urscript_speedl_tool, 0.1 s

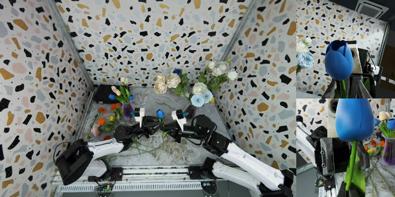R 80 554 276, -97 14 22, 25 31 92, 4. L 68 515 291, 87 -49 8, -8 -30 -95, 26. Camera 881, 1 76 64, 100 -1 0

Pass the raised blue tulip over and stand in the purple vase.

speedl(in_tool([-0.002, -0.001, 0.004, 0.00, 0.00, 0.00]), a=5) # right
rq_move(255) # right
speedl(in_tool([0.000, 0.000, 0.000, 0.00, 0.00, 0.00]), a=5) # left
rq_move(184) # left
